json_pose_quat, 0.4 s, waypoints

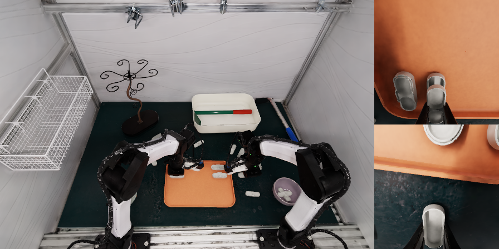R 270 -217 17, 0 0 -100, 100 9 0, 23. L 273 106 40, -1 2 -100, -100 2 1, 18. Camera -142 77 865, 65 -3 -76, -3 -100 1
{"right": {"position": [0.270, -0.217, 0.017], "rotation": [0.000, 0.676, 0.737, -0.001], "gripper": 0.023}, "left": {"position": [0.273, 0.106, 0.040], "rotation": [0.003, -0.699, 0.715, 0.008], "gripper": 0.018}}

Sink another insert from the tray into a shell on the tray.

{"right": {"rotation": [0.001, 0.676, 0.737, -0.002], "gripper": 0.018}, "left": {"position": [0.274, 0.106, 0.036], "rotation": [0.002, -0.698, 0.716, 0.007], "gripper": 0.013}}
